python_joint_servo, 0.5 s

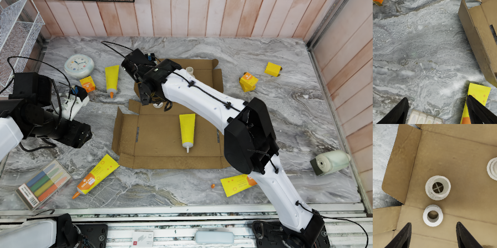R joints 47 143 130 -54 17 31, 429 82 69, 47 7 -88, 20 -98 2, 57. L joints 3 75 52 -49 7 26, 276 300 104, 31 -10 -95, -40 -92 -3, 74. Camera -5 8 702, 45 -3 -89, -2 -100 3
right.servo_j([0.821, 2.490, 2.275, -0.942, 0.296, 0.543])
right.gripper.move(0.057)
left.servo_j([0.057, 1.311, 0.910, -0.860, 0.116, 0.454])
left.gripper.move(0.074)

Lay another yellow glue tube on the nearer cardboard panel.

right.servo_j([0.823, 2.455, 2.263, -0.939, 0.297, 0.544])
right.gripper.move(0.058)
left.servo_j([-0.041, 1.089, 0.739, -1.079, 0.092, 0.557])
left.gripper.move(0.075)
